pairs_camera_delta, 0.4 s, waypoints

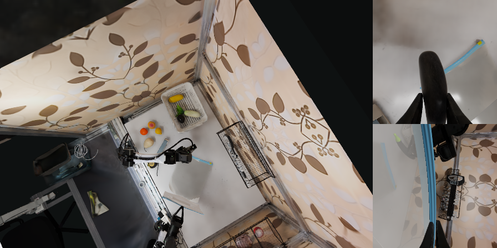R -28 496 1008, 38 -86 33, 8 -33 -94, 3. L 6 209 1244, 40 1 92, 51 82 -24, 31. Camera 1404, 0 -11 -99

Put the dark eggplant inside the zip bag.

R: position x=-1 y=+0 z=+1 rotation rx=-0.3 ry=-0.2 rz=-0.1 grip=-3 | L: position x=+8 y=+151 z=-9 rotation rx=+2.5 ry=+7.6 rz=+36.7 grip=-6
